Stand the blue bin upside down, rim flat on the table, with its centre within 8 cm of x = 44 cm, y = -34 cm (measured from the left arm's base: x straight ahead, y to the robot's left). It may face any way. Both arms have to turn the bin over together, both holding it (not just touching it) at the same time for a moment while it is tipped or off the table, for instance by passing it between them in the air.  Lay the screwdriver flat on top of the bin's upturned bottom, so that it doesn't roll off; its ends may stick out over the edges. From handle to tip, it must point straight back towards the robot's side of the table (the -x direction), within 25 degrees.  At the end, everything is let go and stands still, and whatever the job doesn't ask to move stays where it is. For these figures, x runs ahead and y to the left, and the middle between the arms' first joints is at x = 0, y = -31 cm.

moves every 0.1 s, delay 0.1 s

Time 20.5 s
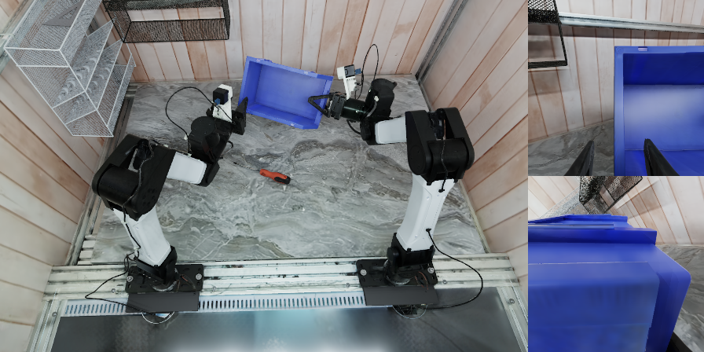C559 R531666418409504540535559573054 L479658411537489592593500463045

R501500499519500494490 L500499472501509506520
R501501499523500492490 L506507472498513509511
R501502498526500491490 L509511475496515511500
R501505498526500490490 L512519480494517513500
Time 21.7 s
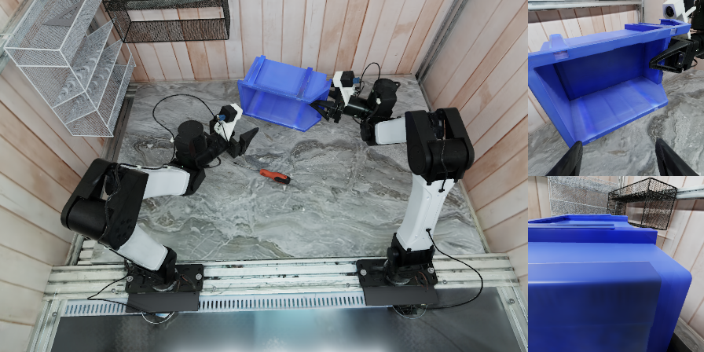C559 R531661417408497539539483591054 L487664393572510569567515428065

R503523500521502490490 L516520482495519513500
R504523500521502490490 L515521481494519513500
R504523500521502490490 L515523481494519513500
R504524501521502490490 L515524481493519514500
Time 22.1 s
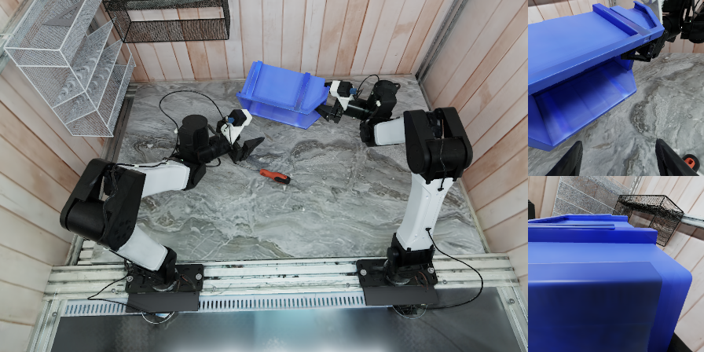C559 R530660417407495537535452581054 L493668388582522554550520416065

R504524501521502490490 L515526481493519514500
R504526501521502489490 L515530480491519514500
R504526501521502489490 L514535479490519514500
R504529501521503489490 L514536476489520515500
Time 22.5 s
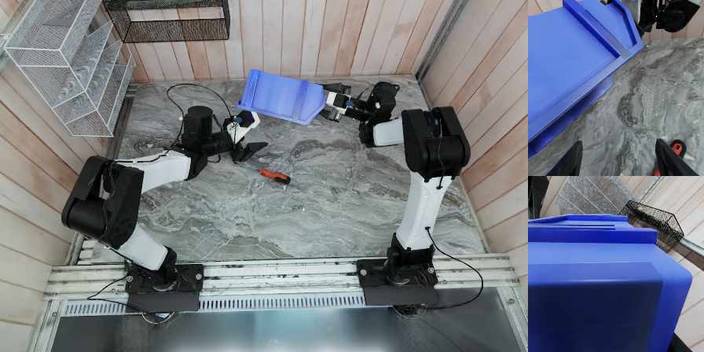C559 R530661416407494535529430565054 L496671386586532541535522409065

R504532502521503490490 L514534475489521515500
R504536502521504490490 L514532475490521514500
R504538501521504489490 L513532474489521514500
R504537501521504489490 L511533473489521514500
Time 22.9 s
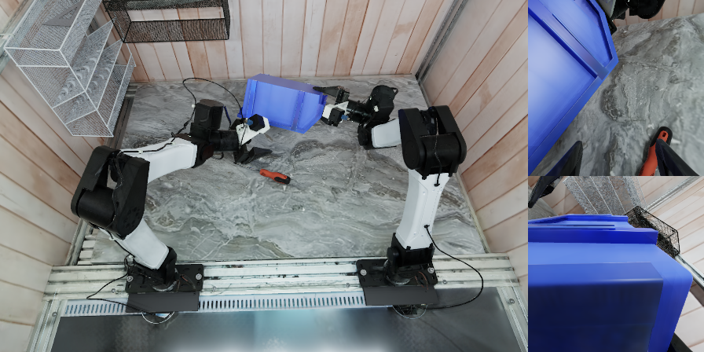C559 R530666416406494535522413543054 L501676384586544525516522404065

R505535501521504489490 L509532472488520514500
R504535501522504489490 L508530472488520514500
R505536501521504489490 L507530471487521514500
R505538501519504490490 L505529472487521514500
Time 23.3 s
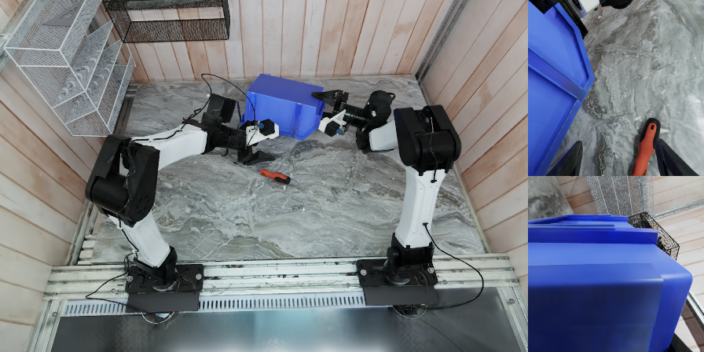C559 R530669416406494535514403521054 L504680382583554511500520402065

R505539500516503491490 L503528471487521514500
R505541500511503494490 L501527470486520513500
R505540500506503496490 L499524470486518512500
R505537500502503497490 L497522471487515511500
